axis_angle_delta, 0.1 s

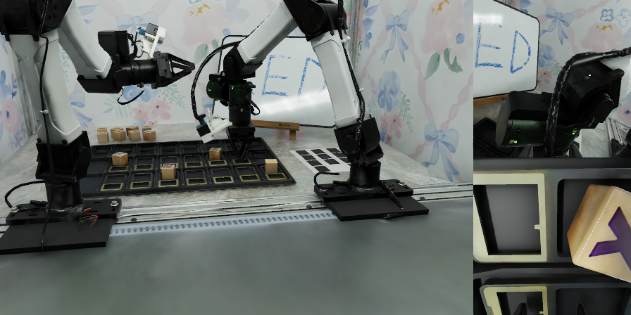R 277 -81 22, 0 1 -100, 100 0 0, 36. L 288 50 254, 28 -96 2, -88 -25 40, 27. Camera -756 90 373, 93 -15 -32, -16 -99 0

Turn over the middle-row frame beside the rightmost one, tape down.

right position: -0.1 -0.1 -0.5; rotation: -0.72 -0.67 0.16 0.6; gripper: 3.6
left position: 0.0 0.0 0.0; gripper: 2.7
